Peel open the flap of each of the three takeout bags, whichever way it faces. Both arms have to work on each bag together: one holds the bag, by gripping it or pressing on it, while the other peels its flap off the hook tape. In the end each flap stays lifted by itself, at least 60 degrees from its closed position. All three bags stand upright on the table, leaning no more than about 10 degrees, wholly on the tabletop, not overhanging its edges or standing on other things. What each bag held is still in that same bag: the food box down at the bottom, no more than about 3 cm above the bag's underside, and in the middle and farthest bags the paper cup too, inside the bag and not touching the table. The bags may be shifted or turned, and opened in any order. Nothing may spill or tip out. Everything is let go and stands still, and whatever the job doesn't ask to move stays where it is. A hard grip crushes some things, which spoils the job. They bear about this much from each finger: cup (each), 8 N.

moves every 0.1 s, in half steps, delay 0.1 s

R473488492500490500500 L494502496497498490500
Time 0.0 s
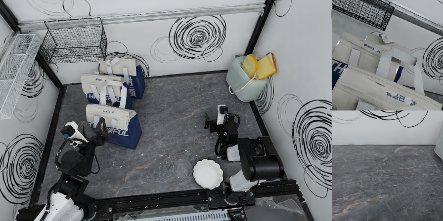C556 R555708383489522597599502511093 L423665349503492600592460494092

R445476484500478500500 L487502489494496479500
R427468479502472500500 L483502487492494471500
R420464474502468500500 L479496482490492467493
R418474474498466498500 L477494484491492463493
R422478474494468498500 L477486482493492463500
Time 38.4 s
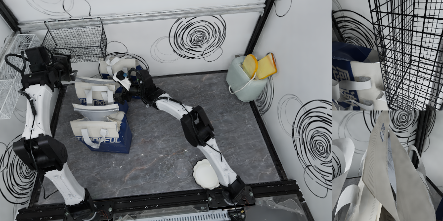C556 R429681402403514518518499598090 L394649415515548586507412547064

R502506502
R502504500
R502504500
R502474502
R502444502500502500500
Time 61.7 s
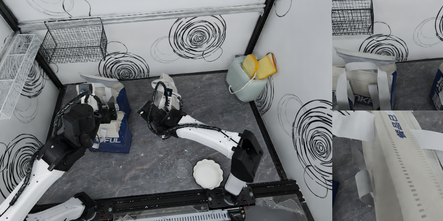C556 R491680371500561579597520485010 L437638356499526597600501501089

R498518500494500506491
R498518500494500504491
R498518498494500504491
R500518498494500504491
R500516498494500504491
R500516498494500504491
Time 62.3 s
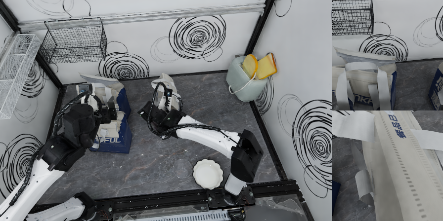C556 R491680371500561579597521485010 L437638356499526597600501501089

R500514496494500502491
R498514494494498500491
R498512494494498498491
R500512494494498498491
R500512494494498498491
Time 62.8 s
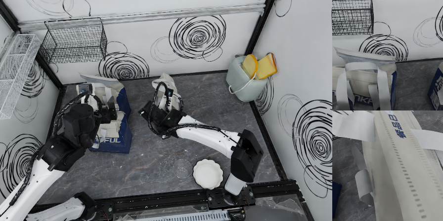C556 R491680372499561579596523483010 L437638356499526597600501501089

R500510494494498498491
R500510494496498498491
R500510496496498498540
R500510496496498498540
R502504498498500496539
R504484506506502500513
R503474510510504503506
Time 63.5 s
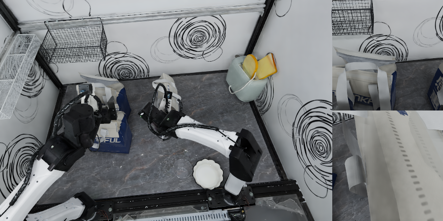C556 R491685370498566575597520485057 L437638356499526597600501501089

R501474510510504503500
R501474510510504503500
R501476510510504503500
R501470480508502505500
R504466450506502504500
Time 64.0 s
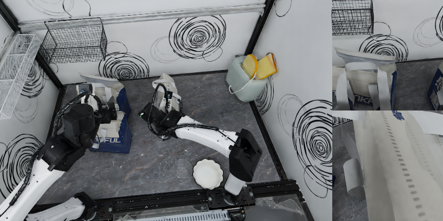C556 R491685370500565576597519484060 L437638356499526597600501501089

R515464433506500506500
R528466422506498506500
R558480442511494515500
R577494460516490521500
R582496476522484530500
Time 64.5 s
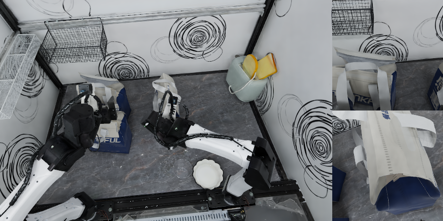C556 R496678359494560580595527487060 L437638356499526597600501501089

R569484489527478538500
R552478496529474542500 L506502500
R542476497529468542500 L512504501
R524478502527466538500 L538514499
R512478505526466534500 L564524497
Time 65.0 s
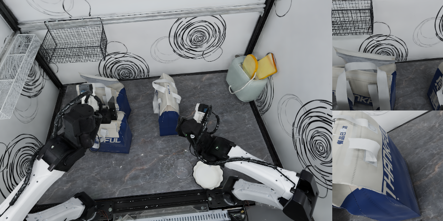C556 R517677357478543588587549498060 L437638356499526597600502501089

R498480504524466528500 L574532499
R493484508514464525500 L574536501
R493484510508462527500 L570534501502492498500
R491484509502460526500 L566526499502492496500
R483490509496456526500 L568528499502492496500
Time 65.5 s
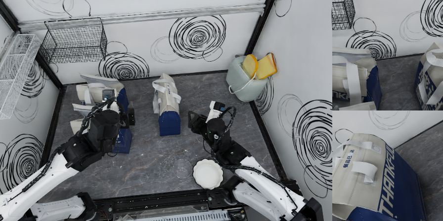C556 R525675362465529589577564509060 L454644354502527596600503497089

R477492508492454525500 L570528499502490496500
R475492510490454525500 L568522499504492494500
R471486516490454527500 L570516499504492494500
R468472522492454531500 L570508499507492490500
R468462522494456532500 L570504499507492490500
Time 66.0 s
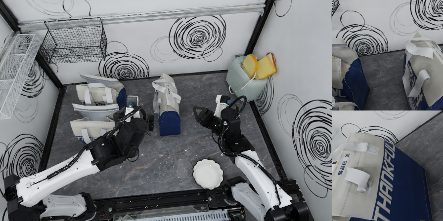C556 R529677368450532580566574512060 L469652353501528596600506497089

R470456524495456534500 L570514499507492490500
R474456526495456534500 L570524499505492492500
R476460522496460532500 L564524501505494492500
R474464524494460532500 L562534503508498495500
R472462526494458532500 L560540504515500493500
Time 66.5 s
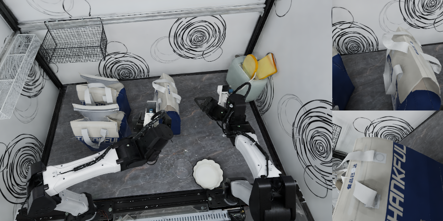C556 R530675377433529569550586513060 L484658352501527596600504498089

R472464528494462530500 L554542504515502493500
R469466534492464525500 L556560504514504499500
R463468535490464521500 L558566506516506499500
R463468537489468517500 L554562506516506499500
R457476543483468515500 L538540505512504499500
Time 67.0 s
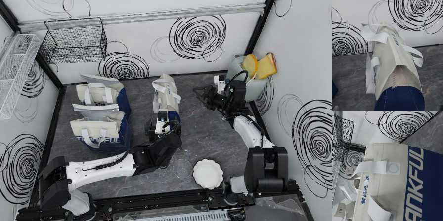C556 R527671388420523556535593512060 L494669353505519598600503495089

R448486546477470510500 L524510502508500497500
R449494542475470508500 L512492501506500494500
R441502540471470508500 L506496498
R441506538471470508500 L506502498
R443506538473472506500 L504506498
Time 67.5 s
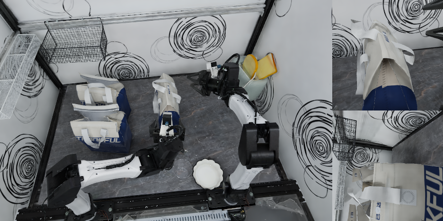C556 R521667403414525544531595506060 L497672353506515599600500494089

R454510519477476506500 L504508498
R461510509479478506500 L504510498
R464508503482480505500 L502510500
R463504509486480505500 L502508500
R464508505486480505500 L500504500
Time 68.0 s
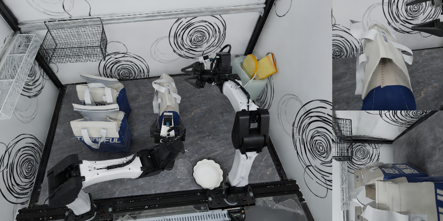C556 R515667411411528536529596498060 L497672353506515599600501494089

R468510500486480505500
R470512498487482507500
R472510496489482507500
R472508494489482507500
R472506496491482507500
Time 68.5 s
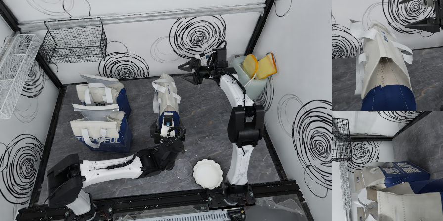C556 R512667416410530531529595493060 L498672353506515599600501494089

R474506494492482505500
R477508488494484506500
R479508486494486506500
R479510482496486506500
R481508483496486506500
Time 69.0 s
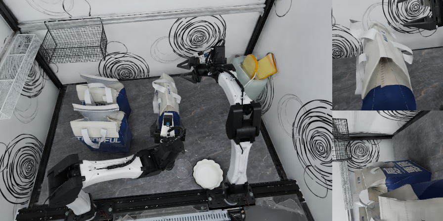C556 R511667417409531529530595491060 L498672353506515599600501494089

R481508485498486506500
R481506485498486506500
R483504489500488506500
R489502491500492504500
R496500496
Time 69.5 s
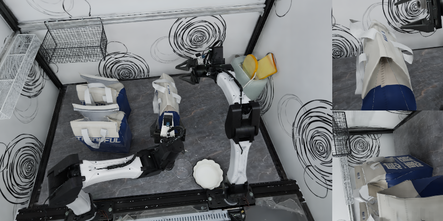C556 R509668416408530524528595491060 L497672353506515599600501494089

hold
hold
hold
hold
L500504530500492500500
L502508560500482500500
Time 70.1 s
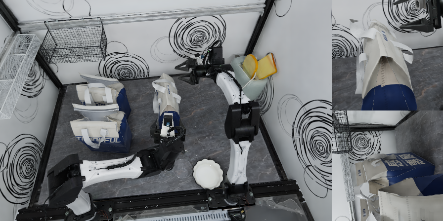C556 R508668415407529523528596492060 L498673353506515599600502494089

L504504556500484500500
L497492566502480496500
L496482558505482492500
L499480562505482490500
L497482546505486492500
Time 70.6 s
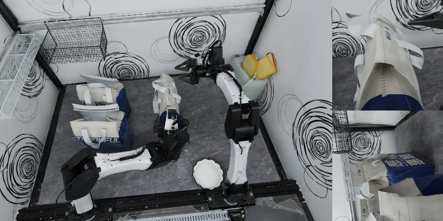C556 R508668415407529523528596492060 L499677364496516599600505503089

L495488536503490492500
L496490530503492492500
L498492532505492492500
L498492530505494492500
L498492524505496492500
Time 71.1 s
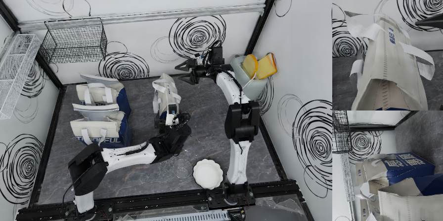C556 R508668415407529523528596492060 L498680369491516598600506508089

L498488522505496490500
L500488522505498490500
L500492524505498490500
L500492522505498492500
L503490518505500492500
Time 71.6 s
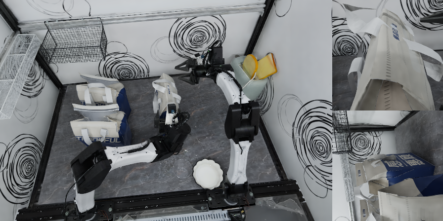C556 R508668415407529523528596492060 L497682371489516598599505510089

L505486514505502492500
L503484512505502492500
L503486512502502494500
L501488512
L501488510
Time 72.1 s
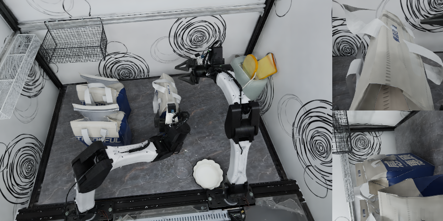C556 R508668415407529523528596492060 L497682372490516598599504510089

L501488510
L504488506
L506488502
L504490502
L504492500
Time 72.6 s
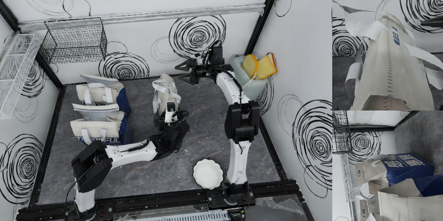C556 R508668415407529523528596492060 L497681373490515598600503509089

hold
hold
hold
hold
L500502500500498500460
L500502500500498500460
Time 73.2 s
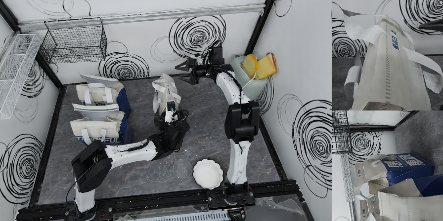C556 R508668415407529523528596492060 L498680374491515598600502509089

L500502500500500500460
L498502498500500500460
L498502498500500500460
L498506502498500500490
L498512506496500500490
L497516510494500500490
L497520512492500499490
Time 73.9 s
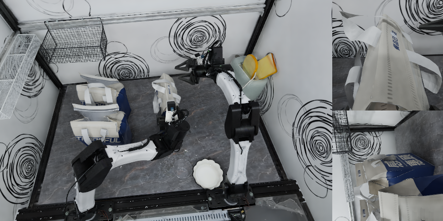C556 R508668415407529523528596492060 L498680374490515598600502509071

L497520512492500499490
L497522510494500502490
L497522508494502502490
L498522506494502504490
L498522506494502504490
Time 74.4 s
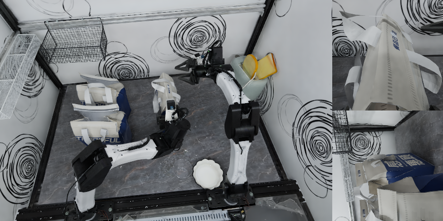C556 R508668415407529523528596492060 L498680375490516598599501510071

L498522506494502504490
L498522506
L498522504
L498520504
L498518502
L498518502
